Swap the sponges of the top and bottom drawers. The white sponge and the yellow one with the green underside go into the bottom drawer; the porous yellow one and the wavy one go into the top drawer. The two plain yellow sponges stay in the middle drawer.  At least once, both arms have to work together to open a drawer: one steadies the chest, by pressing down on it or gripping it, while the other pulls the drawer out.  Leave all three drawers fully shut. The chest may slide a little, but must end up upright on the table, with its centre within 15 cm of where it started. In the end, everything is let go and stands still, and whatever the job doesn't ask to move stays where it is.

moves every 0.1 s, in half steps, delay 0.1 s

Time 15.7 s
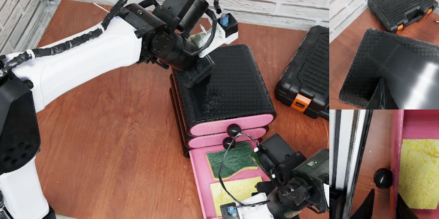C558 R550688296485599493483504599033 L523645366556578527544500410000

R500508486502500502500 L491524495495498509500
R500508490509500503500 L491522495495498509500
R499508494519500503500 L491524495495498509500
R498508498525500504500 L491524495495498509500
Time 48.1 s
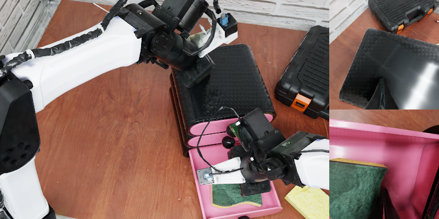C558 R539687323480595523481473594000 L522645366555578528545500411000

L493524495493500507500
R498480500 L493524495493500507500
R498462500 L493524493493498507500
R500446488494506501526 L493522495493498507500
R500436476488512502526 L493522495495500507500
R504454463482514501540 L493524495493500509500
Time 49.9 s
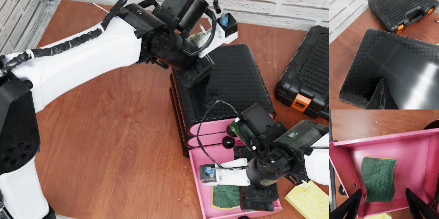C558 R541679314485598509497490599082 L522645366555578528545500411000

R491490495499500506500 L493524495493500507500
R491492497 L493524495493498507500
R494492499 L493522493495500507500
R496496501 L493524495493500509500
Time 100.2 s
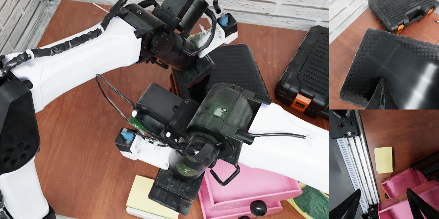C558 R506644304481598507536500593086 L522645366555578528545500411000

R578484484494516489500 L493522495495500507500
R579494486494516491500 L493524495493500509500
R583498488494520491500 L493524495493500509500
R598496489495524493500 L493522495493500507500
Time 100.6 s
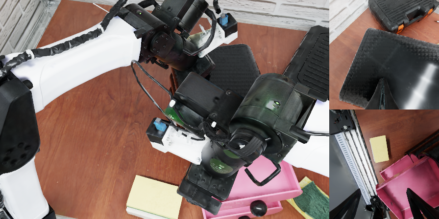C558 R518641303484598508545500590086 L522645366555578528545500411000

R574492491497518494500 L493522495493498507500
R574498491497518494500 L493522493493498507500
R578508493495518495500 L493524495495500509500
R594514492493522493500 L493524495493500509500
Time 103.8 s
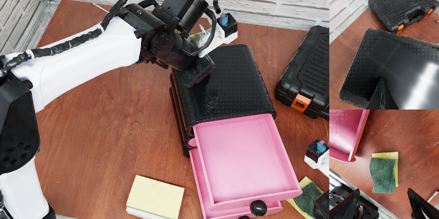C558 R585673304493599513580498560090 L522645366555578528545500411000

R495530497495494507500 L493522495493498507500
R493524497495494507500 L493524495493500507500
R491518495497494507500 L493524493493500509500
R491512493497496507500 L493522495495500507500
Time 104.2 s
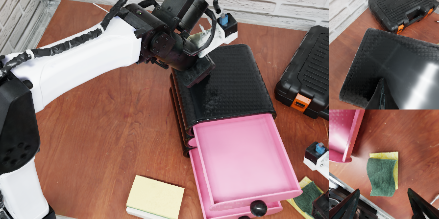C558 R586675305493599513579498561090 L522645366555578528545500411000

R491512493497496507500 L493522495495500507500
R488510492495496507500 L493524495493500509500
R488510492495496507500 L493524493493500507500
R490508492495498505500 L493522495493498507500
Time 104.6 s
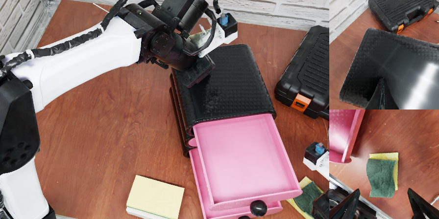C558 R586676305491599513579499562090 L522645366555578528545500411000

R493506493 L493522495493498507500
R495504495 L493524495493500509500
R497502496 L493522495495500509500
L493522495495500507500
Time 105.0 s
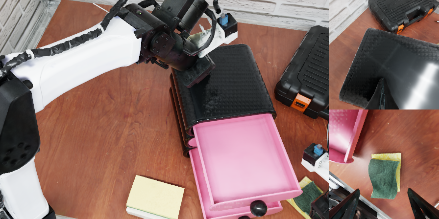C558 R585676304490599512579501562090 L522645366555578528545500411000

L493522495493500507500
L493524495493498507500
L493524495493498507500
R500516502 L493522495495500507500
R500534502 L493524493495500509500
R500546502 L493522495495500507500
R499548506 L493524495493500507500
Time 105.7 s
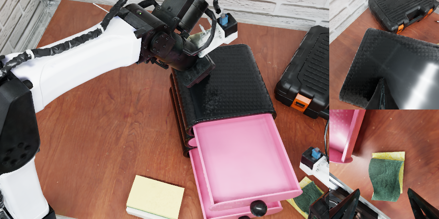C558 R585681302489599509579503562090 L522645366555578528545500411000

R500542514506500499500 L493524495493498507500
R501538516508500499500 L493524493493500507500
R501522518508500499500 L493522495495500507500
R501508516508500499500 L493524493493500509500
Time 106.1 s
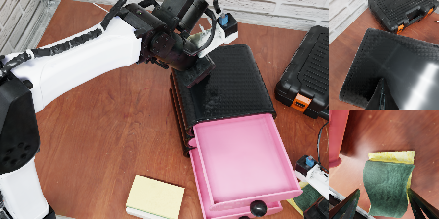C558 R585688302490599509579503562090 L522645366555578528545500411000

R501498516508500499500 L493524495493500507500
R500498512 L493522495493500507500
R499498508 L493524495493500507500
R499498504 L493522495495500507500
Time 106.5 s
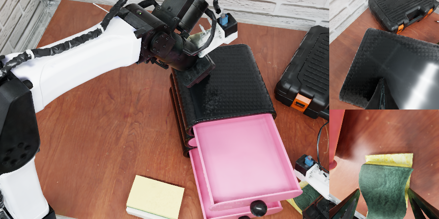C558 R585688303490599511578501562090 L522645366555578528545500411000

R498500502502500500460 L493524495493500507500
R500500502500500500460 L493524493493500507500
R500498502500500500460 L493522493493500507500
R500498502500500500460 L493522495493500507500
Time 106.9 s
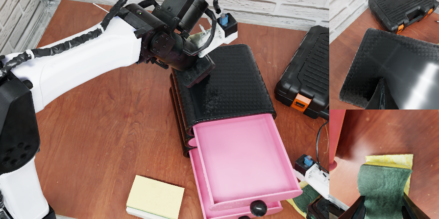C558 R585688303490599511578501562054 L522645366555578528545500411000

R500498500500500500460 L493522495493500507500
R500498500500500500460 L493522495495500507500
R500482502 L493522493493500507500
R500466502 L493524495493498507500
R501438504 L493524495493500507500
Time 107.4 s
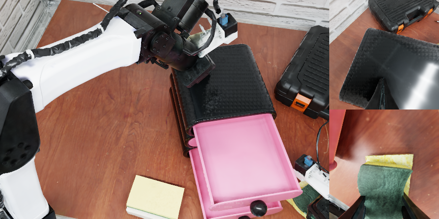C558 R585687303490599511578501562054 L522645366555578528545500411000

R501418504 L493524495493500509500
R500420498 L493522495495500507500
R500434488 L493522495495500507500
R499462482492500501490 L493524495493500507500
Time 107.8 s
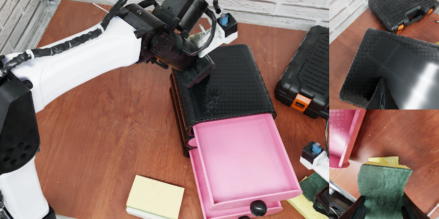C558 R585676306490598515578498562054 L522645366555578528545500411000

R499480482492500501490 L493524495493498507500
R500490486 L493522495493498507500
R501492494 L493524495495500509500
R502490498 L493524493495500509500
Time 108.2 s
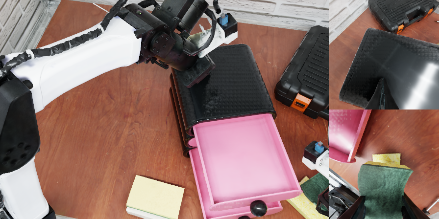C558 R585674304490599511578501562054 L522645366555578528545500411000

R502490502 L493524495493500507500
R500490502 L493524495493498507500
R500494502 L493522493493500507500
L493522495495500507500
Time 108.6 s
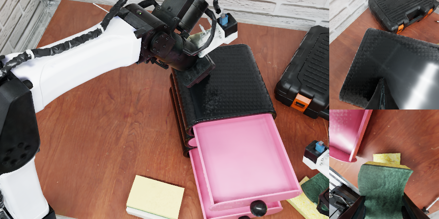C558 R585673304490599512578501562053 L522645366555578528545500411000

L493524495495500509500
L493524495493500509500
L493524495493500507500
L493522495493498507500
R504478510500490500490 L493522493493498507500
R507454515500482500490 L493522495495500509500
R507420527500468500490 L493522495495500509500
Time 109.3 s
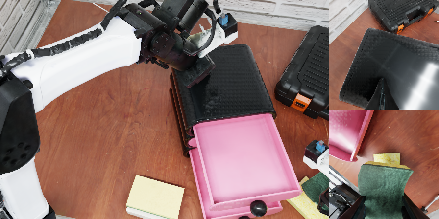C558 R585670306490599513576500565053 L522645366555578528545500411000

R505402530498456500490 L493522495495500507500
R490398524494448501490 L493522495493498507500
R476404516492444501490 L493524495493498507500
R453418508488442500490 L493522495495500507500
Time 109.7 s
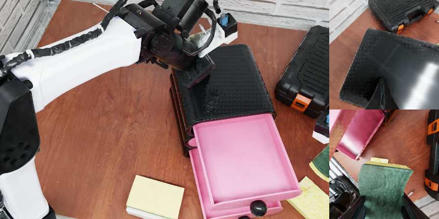C558 R586651315488598515561495579053 L522645366555578528545500411000

R436426505486440500490 L493524495493500509500
R417440504490440502490 L493524495493500509500
R412448505496446501490 L493522495493500507500
R409464502498452502490 L493522493493500507500
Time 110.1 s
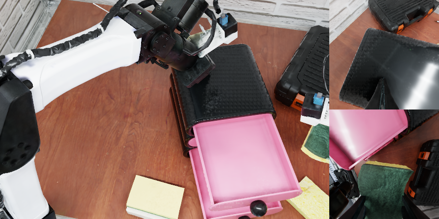C558 R572637319484598511529494595053 L522645366555578528545500411000

R413476503498458500490 L493522495493498507500
R424488505498466500490 L493522495493498507500
R422498507496468499490 L493522495495500509500
R419502510496470499490 L493522495495500509500
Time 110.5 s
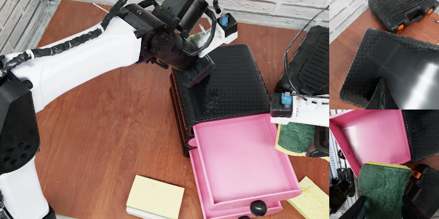C558 R560634320481598509511492599053 L522645366555578528545500411000

R415506511493468497490 L493522495495500507500
R415520511491468495490 L493522495493498507500
R417530510491468493490 L493524495493498507500
R426536509490472492490 L493524495493500509500
